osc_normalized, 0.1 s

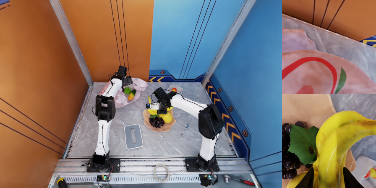R 359 -71 100, 30 8 -95, 95 -4 30, 51. L 609 199 144, 63 -10 -77, 21 -93 29, 80. Camera -142 78 876, 65 -1 -76, -1 -100 0

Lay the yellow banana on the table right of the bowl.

[-0.004, 0.001, -0.003, -0.002, 0.005, -0.001, 0.15, 0.000, 0.000, 0.000, 0.000, 0.000, 0.000, -0.68]
